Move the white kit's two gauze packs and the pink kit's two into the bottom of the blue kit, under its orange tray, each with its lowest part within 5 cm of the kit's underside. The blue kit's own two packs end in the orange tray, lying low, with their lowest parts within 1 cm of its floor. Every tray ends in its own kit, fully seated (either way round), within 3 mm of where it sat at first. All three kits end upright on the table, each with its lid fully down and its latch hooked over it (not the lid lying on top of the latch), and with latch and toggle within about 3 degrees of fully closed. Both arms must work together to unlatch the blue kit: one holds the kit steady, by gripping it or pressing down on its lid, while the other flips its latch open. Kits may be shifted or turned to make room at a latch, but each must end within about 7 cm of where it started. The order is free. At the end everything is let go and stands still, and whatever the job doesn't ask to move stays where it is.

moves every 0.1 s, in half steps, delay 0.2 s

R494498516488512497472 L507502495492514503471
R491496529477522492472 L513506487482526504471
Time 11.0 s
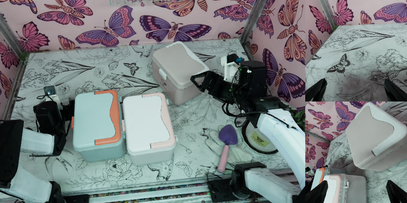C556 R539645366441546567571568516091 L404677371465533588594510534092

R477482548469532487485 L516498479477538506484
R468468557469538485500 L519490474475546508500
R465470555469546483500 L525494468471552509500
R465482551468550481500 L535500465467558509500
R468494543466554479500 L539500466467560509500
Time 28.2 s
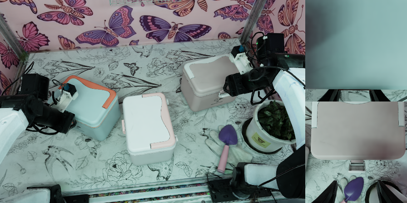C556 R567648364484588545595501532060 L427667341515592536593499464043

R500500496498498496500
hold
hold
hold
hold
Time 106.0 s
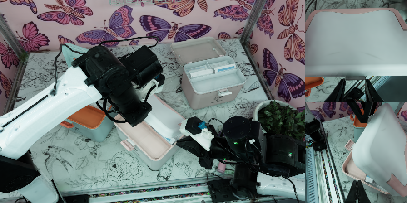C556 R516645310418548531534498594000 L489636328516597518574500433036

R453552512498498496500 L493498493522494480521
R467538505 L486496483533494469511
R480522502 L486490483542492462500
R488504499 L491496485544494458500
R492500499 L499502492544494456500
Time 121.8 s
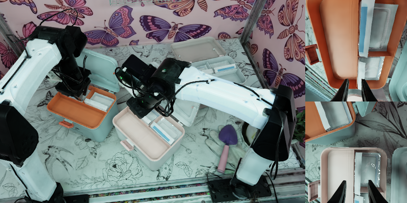C556 R487652344472592529569498573032 L436655358497600499535502594020

R505532507 L512532499
R509522511 L512522501506502497500
R515516513 L512520505506502497500
R515514509502500502500 L512514505506502497500
R516518504 L510516503506502497500
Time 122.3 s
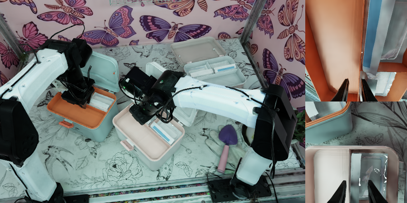C556 R488662345473592528569498572032 L437664357497600497534504594020

R518514502 L507522491502502498500
R518508500 L504526482500502500500
R511496495502500498484 L506516482
R505494490502502498484 L505504488
R507494491502502496475 L507492495
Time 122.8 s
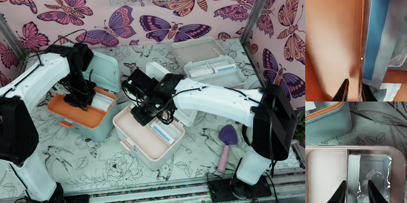C556 R488665346471592527569500573029 L437669357497600497534504594020

R509494495504502496484 L507492495
R512494499504502496495 L507492493
R512494499 L507492493
R512494499 L505492492
R512494499 L503494494
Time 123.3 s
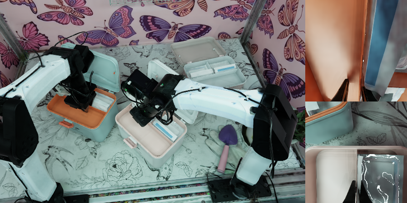C556 R488665345471592528569500573003 L437670357497600497534504594020

R517480494501502494499 L500498496500500500481
R521466488499502492499 L500502498498500500481
R519464488499502490499 L499502494496500500494
R513460491501502494499 L499502494
R507464493500502498499 L499502494
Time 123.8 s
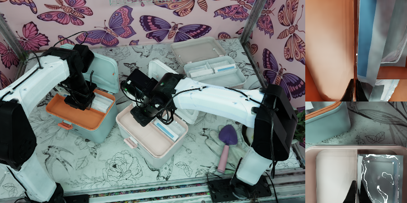C556 R489664345473592528569499572002 L438668357497600500535501594002

R503468494 L499502494
R498470496500500502499 L499502494
R496470496502500504499 L499502494
R492472497 L500502496
R490470499503500506499 L500502496
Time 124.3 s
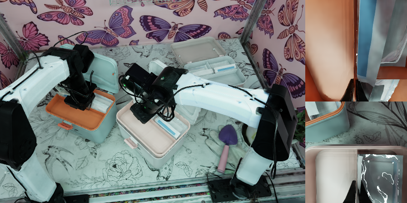C556 R489659344475593528569497572002 L438668357497600500535501594002

R490470499503500506499 L500502496
R492476499503500506499 L500502496
R494480499 L500502496
R494482499 L500502496
R494482499 L500502496
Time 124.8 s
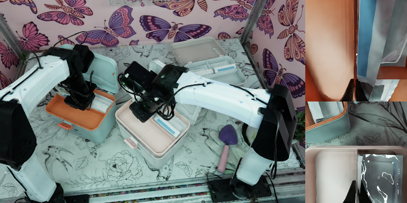C556 R489657344474592528569497572002 L438668357497600500535501594002

R494482499 L500502496
R496482500 L500502496
R496486500 L500502496
R498492500
hold
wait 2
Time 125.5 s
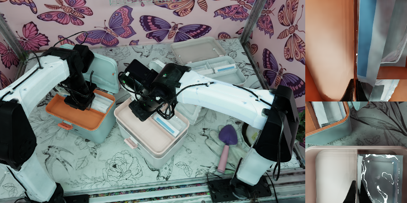C556 R488654344472591529569498572002 L438668357497600500535501594002

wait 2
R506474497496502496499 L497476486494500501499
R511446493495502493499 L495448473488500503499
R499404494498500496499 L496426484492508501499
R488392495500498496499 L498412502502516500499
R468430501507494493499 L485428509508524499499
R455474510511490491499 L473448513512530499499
